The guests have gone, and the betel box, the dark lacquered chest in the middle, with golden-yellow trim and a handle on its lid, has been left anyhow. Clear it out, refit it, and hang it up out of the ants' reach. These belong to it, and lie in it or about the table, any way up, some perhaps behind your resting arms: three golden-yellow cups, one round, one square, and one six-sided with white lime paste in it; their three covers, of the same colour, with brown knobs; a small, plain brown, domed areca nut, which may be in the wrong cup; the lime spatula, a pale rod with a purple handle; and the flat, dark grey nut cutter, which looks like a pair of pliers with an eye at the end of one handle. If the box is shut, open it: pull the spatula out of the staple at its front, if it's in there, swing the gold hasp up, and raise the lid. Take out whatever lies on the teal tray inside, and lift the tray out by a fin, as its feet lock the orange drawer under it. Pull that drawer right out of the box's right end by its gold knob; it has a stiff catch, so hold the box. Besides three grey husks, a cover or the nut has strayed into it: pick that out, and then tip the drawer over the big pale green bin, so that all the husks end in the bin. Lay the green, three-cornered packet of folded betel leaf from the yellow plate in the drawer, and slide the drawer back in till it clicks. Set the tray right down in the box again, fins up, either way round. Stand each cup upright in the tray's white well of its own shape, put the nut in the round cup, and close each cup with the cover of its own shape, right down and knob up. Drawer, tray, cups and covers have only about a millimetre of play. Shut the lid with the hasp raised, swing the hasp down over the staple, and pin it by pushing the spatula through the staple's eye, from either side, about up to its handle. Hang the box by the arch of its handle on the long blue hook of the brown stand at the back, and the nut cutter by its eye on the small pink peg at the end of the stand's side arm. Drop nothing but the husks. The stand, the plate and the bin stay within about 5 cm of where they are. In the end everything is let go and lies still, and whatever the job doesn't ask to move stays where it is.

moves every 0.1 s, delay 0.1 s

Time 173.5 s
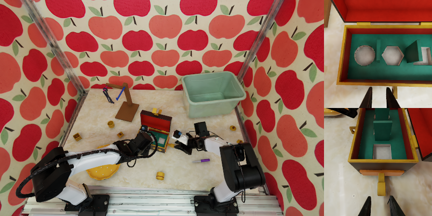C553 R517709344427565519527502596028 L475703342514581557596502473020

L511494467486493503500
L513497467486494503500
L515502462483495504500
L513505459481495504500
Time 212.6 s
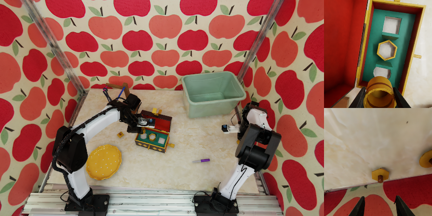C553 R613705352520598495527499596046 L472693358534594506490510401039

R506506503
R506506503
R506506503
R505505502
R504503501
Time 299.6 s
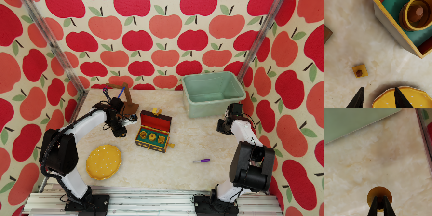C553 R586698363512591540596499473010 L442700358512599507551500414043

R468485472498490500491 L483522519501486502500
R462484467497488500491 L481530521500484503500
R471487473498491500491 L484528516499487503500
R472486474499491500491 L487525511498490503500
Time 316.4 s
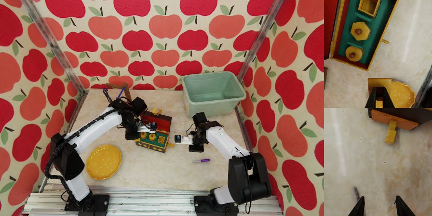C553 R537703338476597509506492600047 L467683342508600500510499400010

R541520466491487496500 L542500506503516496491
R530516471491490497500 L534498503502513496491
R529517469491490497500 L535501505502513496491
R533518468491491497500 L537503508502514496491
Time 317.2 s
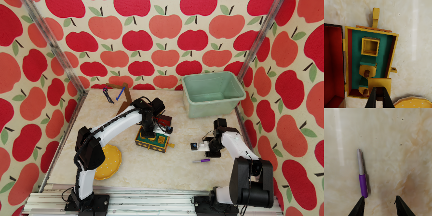C553 R558708332480598507497492600047 L487690347509600500484502401010

R507511475490496500500 L529498507503509494491
R506511475490497500500 L527497506503508494491
R504511474489498500500 L524498504502507495491
R502511474489498501500 L521497502502506495491
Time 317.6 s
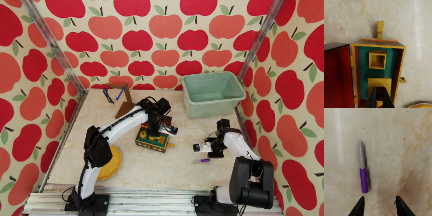C553 R561708331481598508494491599047 L494692350511599502476504403010

R501511474489498501500 L517498500501504496491
R500511475489498501500 L513500498500503496491
R498511475489498501500 L513501498500502497491
R498511475489499501500 L513503498500502497491
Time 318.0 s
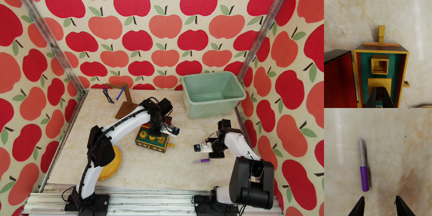C553 R561708331481598508494491599047 L495693351511599502473504404010

R498511475489499501500 L513503497500502497491
R499509478490499501500 L512500498500502496491
R499505485493499501500 L511498498500502496491
R500504491495500501500 L510497498500502496491
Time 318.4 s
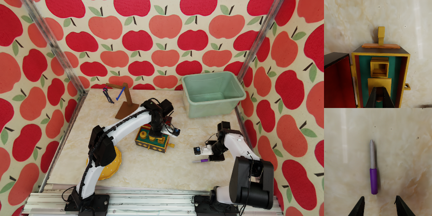C553 R561710326481598501493497600047 L496695351510599501473504404010

R499503495497500500500 L510497498500502496491
R500502497 L510497498500501496491
L510497498500501496491
L509498498500501497491
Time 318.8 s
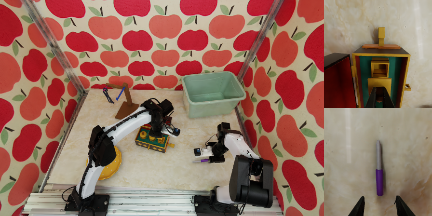C553 R561711325480598498493500600047 L496695351511599501472504404010

L507498498
L504498499
L503498500
L501498502
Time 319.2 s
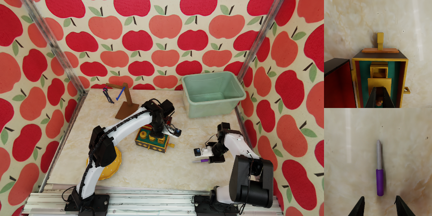C553 R561711325480598498493500600047 L498695350513599500471504404010

L500498502
hold
hold
hold
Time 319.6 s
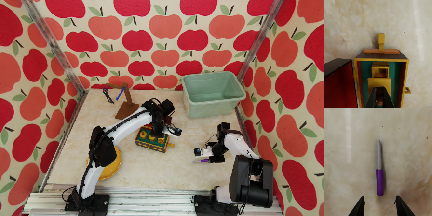C553 R561711325480598498493500600047 L499694350514599501471505404010

L499503500
L499505500499500501491
L499509500
L499512500498500502491
L499512500498500502491
L498513499497500503491
L498511500498500502491
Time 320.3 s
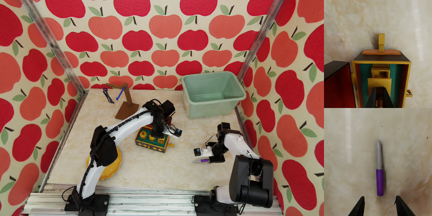C553 R561711325480598498493500600047 L499697350512599500471503404010

L499509500
L498505499
L498503499
L497503499
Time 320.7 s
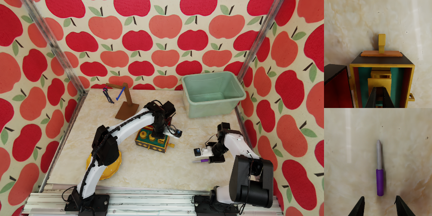C553 R561711325480598498493500600047 L499699350512599499471503404010

L497504498
L496504498
L496504498
L496504498
L497502498
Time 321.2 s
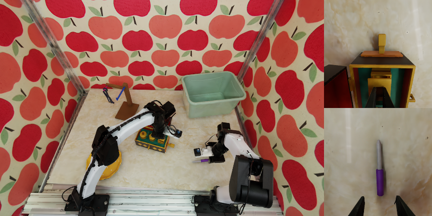C553 R561711325480598498493500600047 L499700350511599499471502404010

hold
hold
hold
L500498500
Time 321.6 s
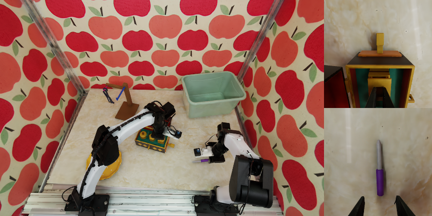C553 R561711325480598498493500600047 L499701350510599498471501404010

L500498500
L500498500
hold
L500498500
hold
hold
L500500500500500500491
L500501501
L500502501499500501491
L500504501
L500506500
L501507500
L501507500
L500507501
L500507501
L500507501
L501507500
L501506500
L501504500
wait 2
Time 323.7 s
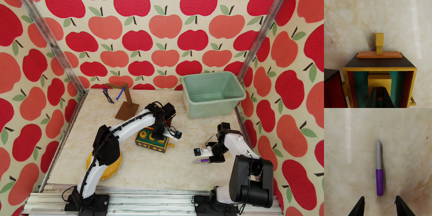C553 R561711325480598498493500600047 L499702350510599497471500404010

hold
L500500501500499501527
L499499500499499501527
L497499498499499502521
L494496496498500503500
L496484502502498500500
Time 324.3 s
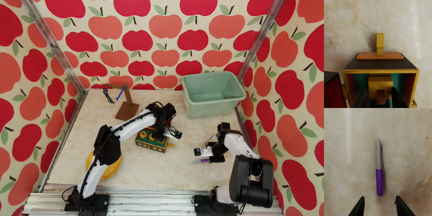C553 R561711325480598498493500600047 L499703350509600496471499404035

L500472509505496497500
L492467507509489495500
L482463503511482494500
L469463496512476494500
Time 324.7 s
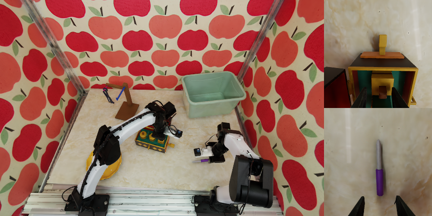C553 R561711325480598498493500600047 L498701350510599498474501403035

L466456498514473492500
L471456503516471490500
L474460505516471490500
L480466508514471490520
